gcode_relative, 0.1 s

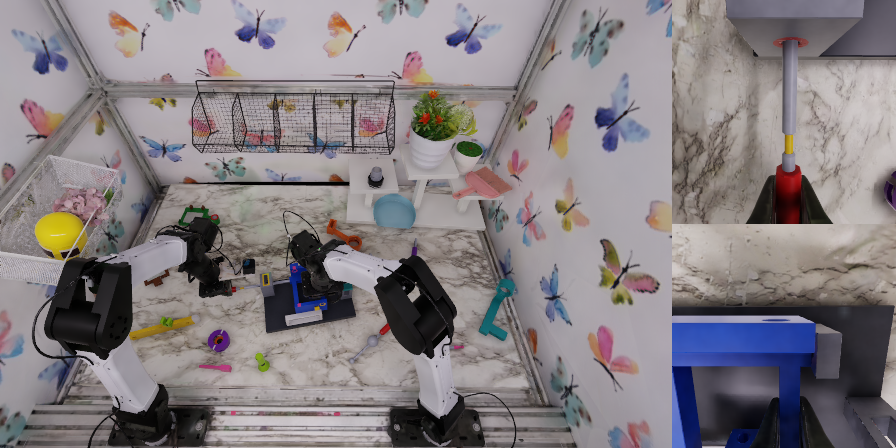R 324 -42 51, 24 6 -97, 20 -98 -1, 12. L 320 217 50, 6 -24 -97, -98 -20 0, 17. Camera -125 -75 881, 63 -1 -77, 0 -100 1

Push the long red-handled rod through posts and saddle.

T1 G91 G1 X0.0 Y0.0 Z0.0 A0.0 B0.0 C0.0 S0.0
T2 G91 G1 X0.0 Y0.0 Z0.0 A0.0 B0.0 C0.0 S11.8
